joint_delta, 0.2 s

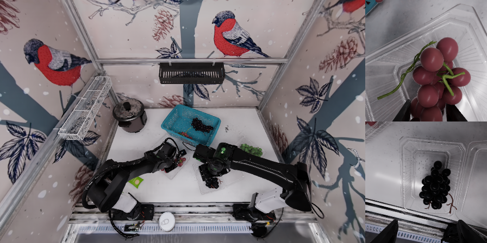R joints 61 85 74 -76 6 43, 143 -82 154, 11 2 -99, 30 -95 2, 69. L joints -36 85 37 -15 1 29, 257 113 34, 38 -29 -88, -86 -45 -22, 39. Camera -126 53 880, 64 0 -77, 0 -100 0

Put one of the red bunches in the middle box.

R500500500500500500501 L506506501505505510516
